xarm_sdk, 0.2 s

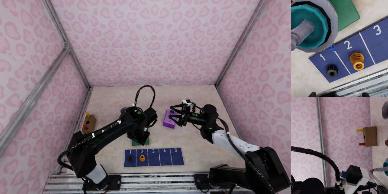R 293 -82 258, 34 94 -4, -7 -2 -100, 79. L 178 102 154, -3 3 -100, -48 -88 -1, 50. Camera -115 61 884, 64 0 -77, -1 -100 -1
right.set_servo_cartesian([293.3, -82.1, 257.7, -92.2, 3.2, -19.9])
right.set_gripper_position(734)
left.set_servo_cartesian([178.0, 102.5, 154.4, -179.2, 2.2, -28.9])
left.set_gripper_position(461)

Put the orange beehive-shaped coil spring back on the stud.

right.set_servo_cartesian([293.1, -82.0, 257.6, -92.2, 3.1, -19.9])
right.set_gripper_position(741)
left.set_servo_cartesian([163.9, 91.2, 134.7, -180.2, 0.1, -30.5])
left.set_gripper_position(398)
